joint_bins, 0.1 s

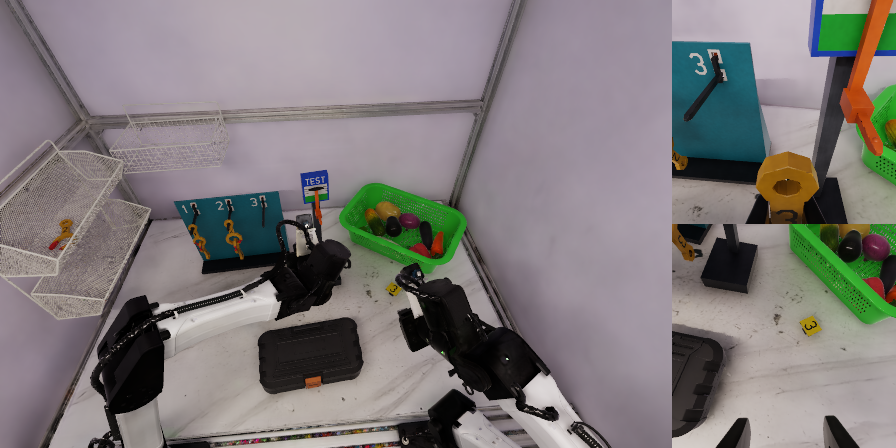R joints 28 34 49 -58 14 4, 188 -240 225, 72 13 -68, 28 -95 12, 42. L joints -58 109 87 -13 -63 -31, 384 -22 240, 95 15 -27, 15 -99 -2, 15. Camera -126 -65 822, 69 -5 -72, -8 -100 -1

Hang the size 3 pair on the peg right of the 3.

128 128 128 128 128 128 118 135 122 127 119 139 129 0
